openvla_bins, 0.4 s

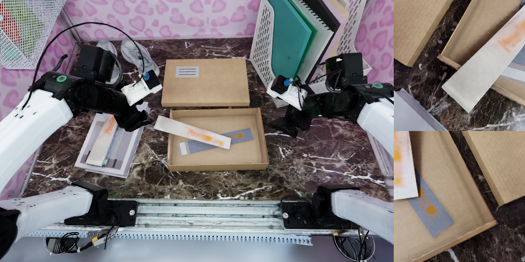R 220 -55 651, -56 3 83, 41 -86 31, 89. L -145 -56 652, 47 10 88, 50 79 -35, 67. Camera 713, -4 -49 -87

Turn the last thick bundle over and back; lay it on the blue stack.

128 128 128 128 128 128 255 165 123 125 122 143 185 194
